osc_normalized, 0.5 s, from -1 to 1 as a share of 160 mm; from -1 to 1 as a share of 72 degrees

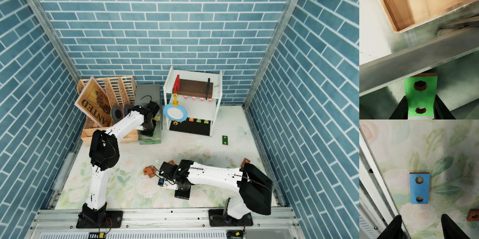R 106 -85 69, 0 -1 -100, 98 -17 1, 54. L 439 105 80, 21 2 -98, 96 -22 20, 34. Camera -128 -60 894, 64 -1 -77, -1 -100 1

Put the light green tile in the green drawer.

[0.000, -0.001, 0.002, 0.000, 0.000, 0.000, -0.18, 0.003, -0.003, -0.004, 0.001, 0.001, 0.000, 0.04]
